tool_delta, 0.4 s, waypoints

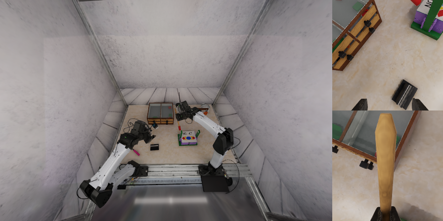R 105 693 510, -32 84 44, 90 13 41, 10. L -108 666 334, 45 75 49, 60 15 -78, 50. Camera 902, 0 76 65, 100 0 0

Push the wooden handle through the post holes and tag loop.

R497447470514508571490 L500500500500500500501
